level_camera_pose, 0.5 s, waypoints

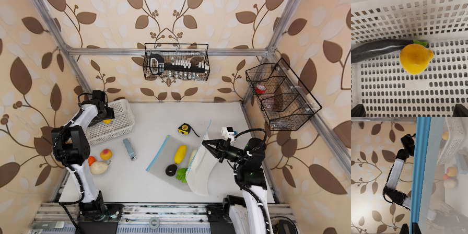R 120 568 322, -89 3 45, 3 100 -1, 3. L -450 754 611, -29 87 41, 93 15 34, 84. Camera 882, 0 78 63, 100 1 0
R530642330411503545503600499003 L388688403471587541593515534084

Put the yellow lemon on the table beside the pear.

R530642330410503544503600499001 L386692408470584545591511540085
